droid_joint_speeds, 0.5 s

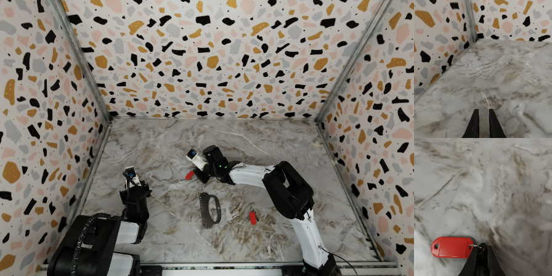R joints 42 131 85 1 -8 -12, 415 99 16, 44 57 -69, 83 -56 6, 12. L joints -8 80 7 57 -30 -3, 322 347 96, 89 39 -24, 38 -92 -9, 12. Camera -115 75 875, 64 -2 -77, -1 -100 2

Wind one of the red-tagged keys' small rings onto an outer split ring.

[0.00, 0.01, 0.00, 0.00, 0.00, 0.00, 1.00, 0.00, 0.00, 0.00, 0.00, 0.00, 0.00, 0.88]
